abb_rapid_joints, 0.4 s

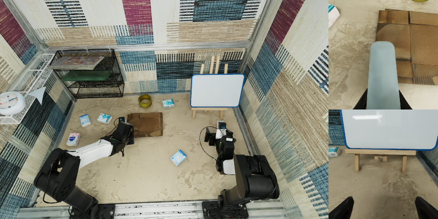R joints -3 86 14 58 -1 -1, 370 -323 97, 96 -4 -27, -4 -100 2, 93. L joints -27 92 47 -8 -20 -25, 372 180 60, 65 5 -76, 8 -100 1, 27. Camera -108 -48 901, 62 1 -79, -2 -100 -3
T_ROB_R: MoveAbsJ [-3.3,86.4,14.3,57.8,-0.8,-1.1], vmax, fine, tool0;
T_ROB_R: g_MoveTo 93.2;
T_ROB_L: MoveAbsJ [-27.1,91.6,47.3,-7.6,-20.2,-24.6], vmax, fine, tool0;
T_ROB_L: g_MoveTo 26.6;

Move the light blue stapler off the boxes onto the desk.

T_ROB_L: MoveAbsJ [-26.4,79.7,35.7,-12.6,-28.2,-36.1], vmax, fine, tool0;
T_ROB_L: g_MoveTo 11.7;
